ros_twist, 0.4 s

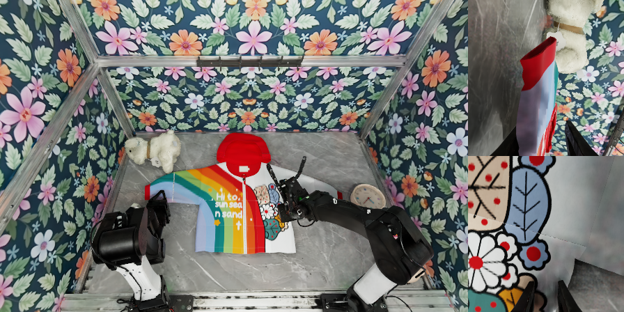R 307 -129 26, 34 9 -94, 26 -97 0, 25. L 358 345 63, 96 3 -26, 26 1 96, 42. Camera -94 77 902, 61 -1 -79, -1 -100 0

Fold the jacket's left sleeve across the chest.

right_twist: {linear: {x: 0.000, y: 0.000, z: 0.000}, angular: {x: 0.00, y: 0.00, z: 0.00}}
right_gripper: {position: 0.000}
left_twist: {linear: {x: 0.001, y: 0.000, z: -0.002}, angular: {x: -0.02, y: -0.01, z: -0.01}}
left_gripper: {position: 0.041}
